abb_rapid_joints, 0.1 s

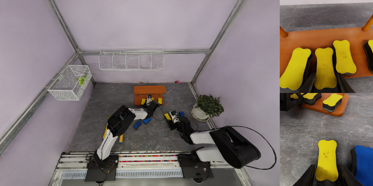R joints 17 84 8 41 -4 -3, 288 -201 22, 76 31 -58, 37 -93 0, 45. L joints -48 129 79 7 -34 -28, 438 -32 33, 81 -7 -58, -8 -100 1, 39. Camera -47 57 794, 64 -1 -77, -1 -100 0
T_ROB_R: MoveAbsJ [16.9,84.2,7.7,40.8,-3.8,-2.8], vmax, fine, tool0;
T_ROB_R: g_MoveTo 45.3;
T_ROB_L: MoveAbsJ [-47.5,128.7,78.9,6.6,-34.1,-27.9], vmax, fine, tool0;
T_ROB_L: g_MoveTo 39.4;

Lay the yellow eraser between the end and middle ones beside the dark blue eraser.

T_ROB_R: MoveAbsJ [16.8,74.1,10.2,26.6,-3.9,-3.0], vmax, fine, tool0;
T_ROB_R: g_MoveTo 45.9;
T_ROB_L: MoveAbsJ [-47.2,128.7,79.3,6.4,-33.7,-27.6], vmax, fine, tool0;
T_ROB_L: g_MoveTo 14.7;
